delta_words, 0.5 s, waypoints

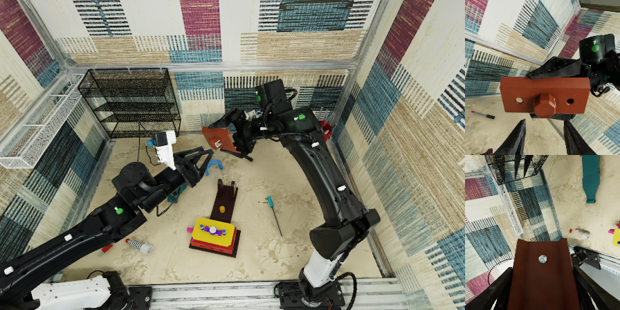R -45 467 444, -86 47 19, 40 86 -32, 72. L -81 465 390, 70 -7 71, 58 -51 -63, 43. Camera 881, -1 77 63, 100 2 0

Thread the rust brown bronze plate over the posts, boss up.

R down 2 tipaway 0 close 41 L right 11 up 3 away 12 tipleft 1 close 1
